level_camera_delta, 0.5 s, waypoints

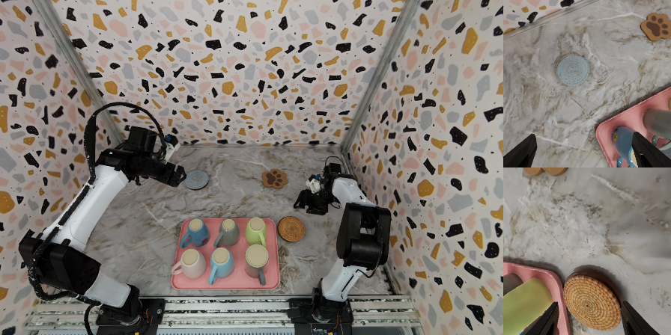R 221 803 477, -44 89 16, 89 45 -7, 60. L -259 628 509, 25 82 52, 91 -1 -42, 91. Camera 886, 2 76 65, 100 -2 0

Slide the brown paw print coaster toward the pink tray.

R433518705541501451501 L500500500500500500501
